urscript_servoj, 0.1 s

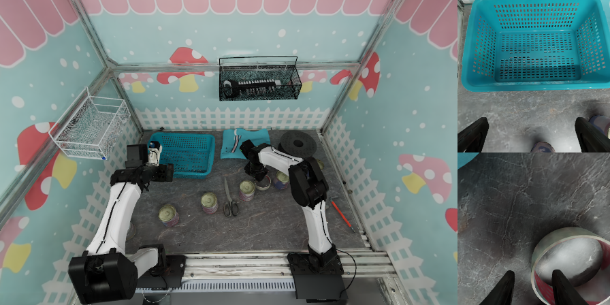R joints 31 126 96 -55 9 69, 392 -107 31, 15 -10 -98, -64 -77 -1, 37. L joints 5 67 59 -45 6 9, 317 313 209, 62 -6 -79, -9 -100 0, 93. Camera -118 42 881, 62 -1 -79, -1 -100 1
servoj([0.5391, 2.2046, 1.6795, -0.9647, 0.1578, 1.2126]) # right
rq_move(155) # right
servoj([0.0863, 1.1661, 1.0381, -0.7796, 0.1130, 0.1516]) # left
rq_move(2) # left

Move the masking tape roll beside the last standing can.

servoj([0.5280, 2.2304, 1.6800, -0.9483, 0.1468, 1.1976]) # right
rq_move(156) # right
rq_move(0) # left
